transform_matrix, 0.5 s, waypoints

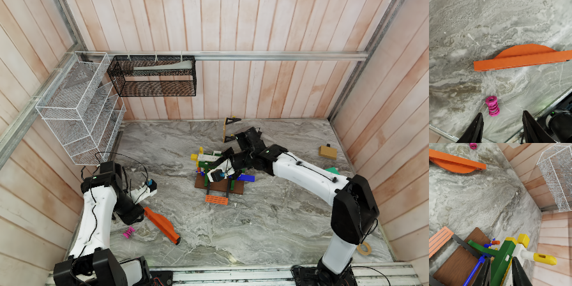R 326 64 189, 14 79 -59, 65 38 66, 24. L 192 331 114, 7 -14 -99, -72 -70 5, 44. Camera -123 71 887, 63 -2 -78, -2 -100 0
right matrix: -0.751 0.646 0.137 0.326 0.474 0.383 0.793 0.064 0.461 0.660 -0.593 0.189; gripper: 0.024
left matrix: 0.693 -0.717 0.070 0.192 -0.704 -0.695 -0.144 0.331 0.152 0.051 -0.987 0.114; gripper: 0.044

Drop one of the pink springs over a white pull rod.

right matrix: -0.751 0.646 0.137 0.326 0.474 0.383 0.793 0.064 0.460 0.660 -0.593 0.189
left matrix: 0.810 -0.586 -0.006 0.173 -0.586 -0.810 0.000 0.375 -0.005 0.004 -1.000 0.063; gripper: 0.047
